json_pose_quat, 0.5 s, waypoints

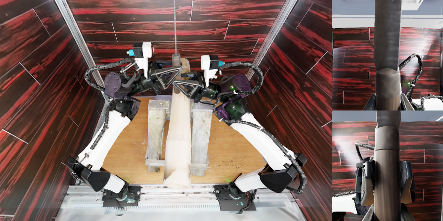R 243 22 590, 6 94 33, 100 -6 -2, 25. L 244 21 638, 2 -90 44, -100 -1 2, 24. Camera -118 58 878, 63 0 -78, -1 -100 -1
{"right": {"position": [0.243, 0.022, 0.590], "rotation": [0.564, -0.425, -0.392, -0.590], "gripper": 0.025}, "left": {"position": [0.244, 0.021, 0.638], "rotation": [0.598, 0.383, -0.368, 0.600], "gripper": 0.024}}

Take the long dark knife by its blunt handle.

{"right": {"position": [0.242, 0.022, 0.591], "gripper": 0.050}, "left": {"gripper": 0.000}}
